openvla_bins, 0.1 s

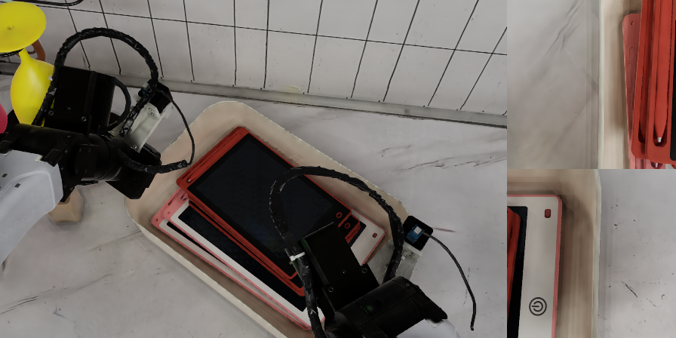R 153 161 708, 30 4 95, 80 54 -27, 3. L -152 -9 802, 33 4 94, 81 51 -30, 13. Camera 766, 1 -51 -86

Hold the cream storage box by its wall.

128 128 128 128 128 128 0 127 127 128 128 127 128 0
